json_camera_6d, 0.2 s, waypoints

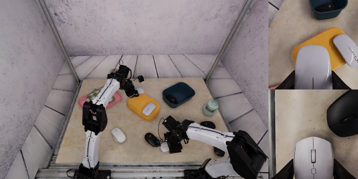R 211 346 833, -16 68 71, -18 -73 66, 61. L 11 17 939, 56 34 76, 36 72 -59, 55. Camera 885, -1 -66 -75
{"right": {"position": [0.211, 0.346, 0.833], "rotation": [-0.971, 0.023, -0.236, -0.178, -0.730, 0.660], "gripper": 0.061}, "left": {"position": [0.011, 0.017, 0.939], "rotation": [0.744, -0.606, -0.282, 0.364, 0.721, -0.590], "gripper": 0.055}}

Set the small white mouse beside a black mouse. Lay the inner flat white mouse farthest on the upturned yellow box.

{"right": {"position": [0.210, 0.347, 0.844], "rotation": [-0.974, 0.024, -0.226, -0.168, -0.745, 0.645], "gripper": 0.021}, "left": {"position": [0.012, 0.021, 0.989], "rotation": [0.750, -0.628, -0.208, 0.410, 0.688, -0.598], "gripper": 0.013}}
